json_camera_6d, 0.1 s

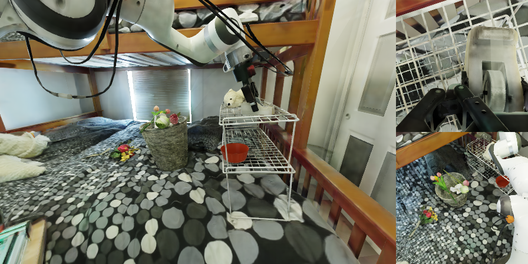R 225 -95 608, 39 90 17, -45 35 -82, 51. Camera 476, -1 -95 -30
{"arm": {"position": [0.225, -0.095, 0.608], "rotation": [0.800, -0.245, -0.548, -0.452, 0.353, -0.819], "gripper": 0.051}}

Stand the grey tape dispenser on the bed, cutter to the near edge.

{"arm": {"position": [0.220, -0.091, 0.607], "rotation": [0.806, -0.233, -0.544, -0.455, 0.344, -0.821], "gripper": 0.010}}
